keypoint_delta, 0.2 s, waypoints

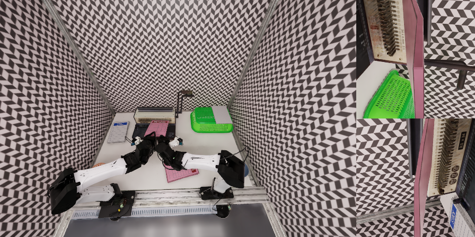R -108 659 412, -31 24 92, 1 97 -25, 2. L -158 660 425, 15 27 95, 1 -96 27, 36. Camera 883, 0 76 65, 100 0 0

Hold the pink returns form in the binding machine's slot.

R500500500500504499500496501 L501500504500533491501464510
